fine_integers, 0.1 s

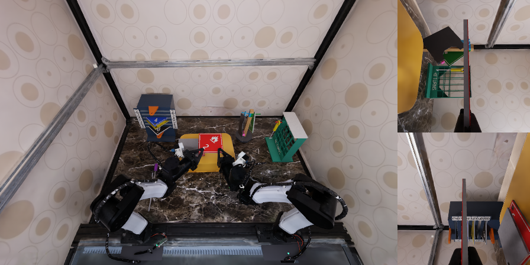R 320 -50 199, 96 27 0, 0 -1 -100, 5. L 323 43 198, 70 -72 1, 0 1 100, 5. Camera -123 54 879, 64 0 -77, -1 -100 -1
31986,-4962,19914,-13315,9998,-10108,468,32256,4310,19843,14781,6022,6033,494

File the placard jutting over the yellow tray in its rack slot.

31880,-4689,19932,-13326,9911,-9962,0,32425,4297,19930,14768,6065,6043,0
